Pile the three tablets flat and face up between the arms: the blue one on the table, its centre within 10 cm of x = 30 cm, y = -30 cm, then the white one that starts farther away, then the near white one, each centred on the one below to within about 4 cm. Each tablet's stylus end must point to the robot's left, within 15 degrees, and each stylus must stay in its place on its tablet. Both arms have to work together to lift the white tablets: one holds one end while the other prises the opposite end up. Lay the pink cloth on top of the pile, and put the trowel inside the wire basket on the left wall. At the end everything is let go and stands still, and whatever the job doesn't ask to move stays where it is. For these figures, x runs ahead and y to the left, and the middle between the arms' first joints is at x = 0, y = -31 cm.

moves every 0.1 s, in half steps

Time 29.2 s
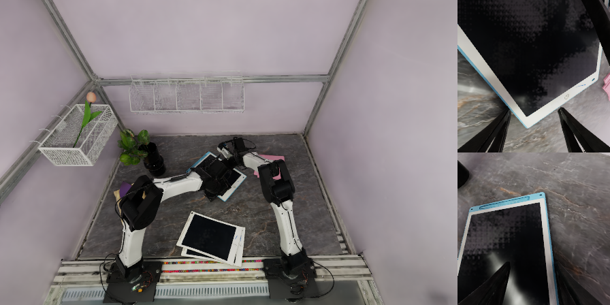C551 R491714404441574533566520572067 L489714360530592525580462546071

R480484469492480503500 L518470519509490495500
R476484464493468505500 L534470517507484489500
R473484461494458506500 L550468516507478485500
R467484455493450511500 L561468516510474480500
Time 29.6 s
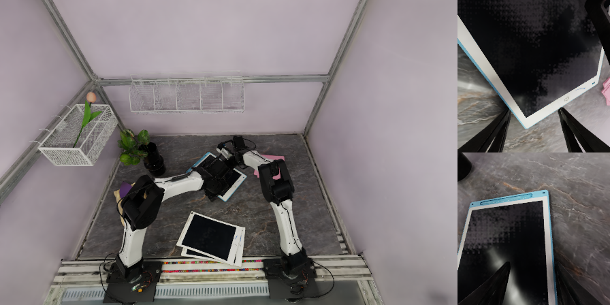C551 R492714403441576529562519576067 L490714360529593524577463552071

R462484448494446513500 L571466513513474476500
R457484439494444513500 L572466510514474474500
R456484431494444513500 L568466512514472474500
R452484422493442515500 L564466511514470474500
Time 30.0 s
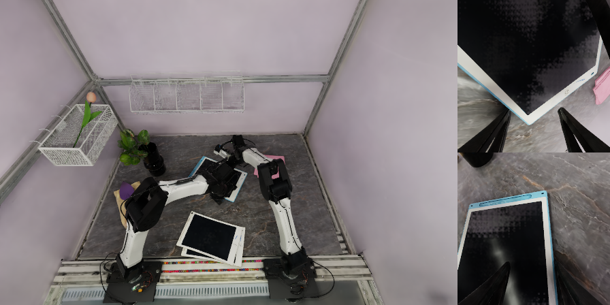C551 R489714400436575515543519588067 L498713357533590527568457560071

R451484411492442513500 L557466509516470473500
R446484398490444514500 L548470504516468475500
R443484391490446512500 L536472500517470477500
R448484398486456514500 L525474504517474481500
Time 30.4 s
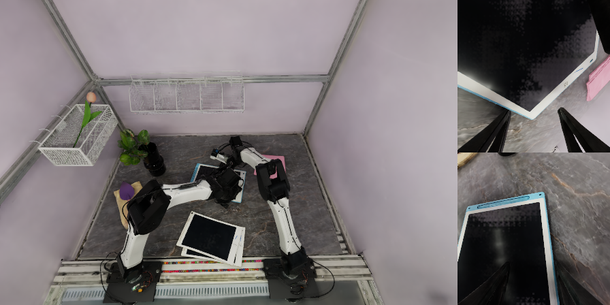C551 R486714395433574504525518595067 L505713354537588531560452564071

R500500500500500500500 L500500500500500500500
R500500500500500500500 L500500500500500500500
R503500503 L493498511
L491498512
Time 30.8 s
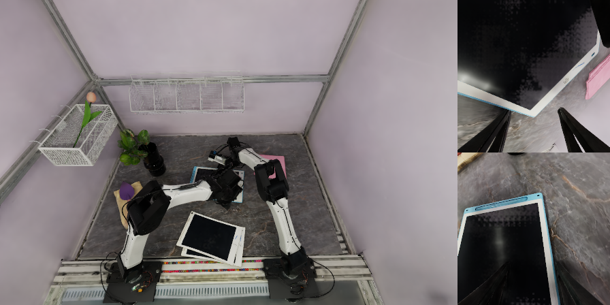C551 R483714392432574501520517597068 L506713353539587530558452566071

L493498511
L493498511
L491498512
L491498512
R500496494492500501500 L493496515
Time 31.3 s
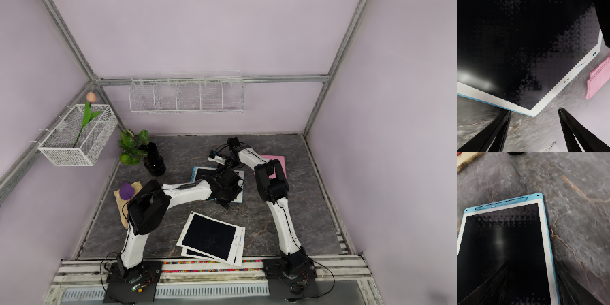C551 R483714392432574501520517597068 L506713353539588528559453565071

R499490485482500504500 L492494518
R498488477482500504500 L492490526
R495488470484500504500 L493484532
R495486470486500503500 L493474532507498502500
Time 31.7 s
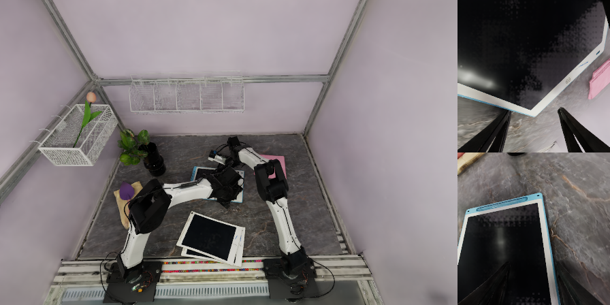C551 R483714392432573500520519596068 L506713353538589525560455566071

R499484473486500503500 L492466531509496501500
R497484469486496503500 L498464530514490497500
R495484463487490505500 L505464530517486494500
R485484448488482507500 L513464525522478490500
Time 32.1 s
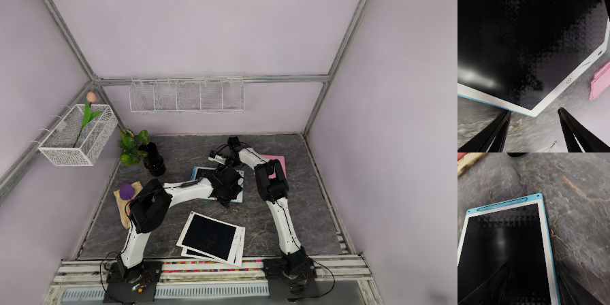C551 R483714392432573500519519596068 L506713353538589525560456567071

R478484434488476509500 L518466519525472487500
R476484434486478509500 L518466519526476489500
R472484427484478508500 L514468514523478487500
R468484422484480508500 L511470507519480487500
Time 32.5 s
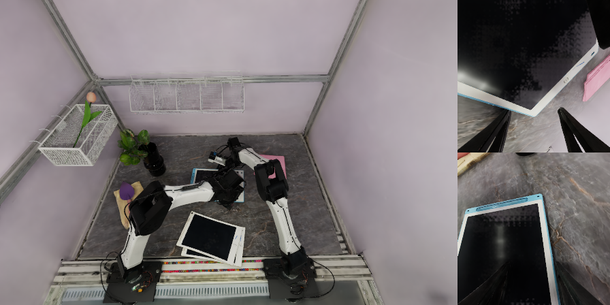C551 R483714391431572497514517598068 L507713353537587532555451568071

R468484424483482506500 L507472508517482488500
R473482437481486507500 L504474501514486491500
R476482451481488505500 L501474497512490493500
R482482462482490504500 L499474496511492494500
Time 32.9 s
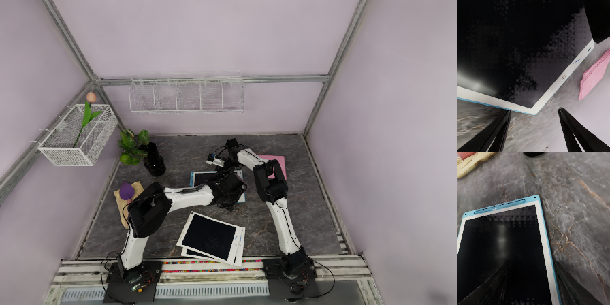C551 R481714388430572494510517598068 L509712352539585537550447568071

R481482471482490504500 L497474492509492497500
R481482477485492505500 L500474487508492497500
R481482482488492507500 L498474482506494498500
R482482485489492506500 L496474482505494496500
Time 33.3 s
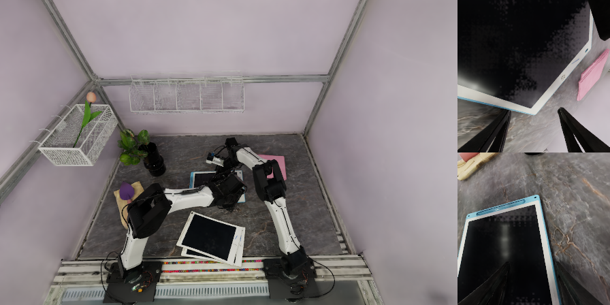C551 R481714388431572491509522597068 L509712352538583540549445568071

R483484487492492507500 L496474482503496497500
R483484487494494506500 L496476482
R484484486496494508500 L498476482
R484484486496494508500 L496476482
R484484486496494508500 L496476482
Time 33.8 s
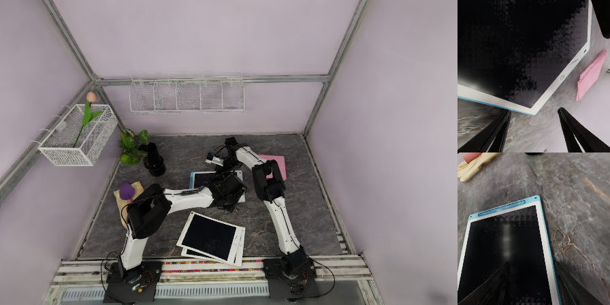C551 R480714388431572489509523597068 L508712352538583541548444568071

R484484486496494508500 L496476482
R485486488498494507500 L499476485
R487486492500496506500 L502476495
R488486496 L507476502504498494500
